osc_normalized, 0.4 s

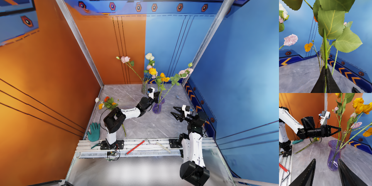R 198 -219 252, 57 82 -1, 82 -57 1, 55. L 355 -119 292, 65 -73 20, -75 -59 29, 4. Camera -133 59 878, 64 -1 -77, -2 -100 -1

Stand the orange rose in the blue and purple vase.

[0.000, 0.000, 0.000, 0.000, 0.000, 0.000, -0.19, -0.001, 0.001, -0.004, 0.000, 0.000, 0.000, 1.00]
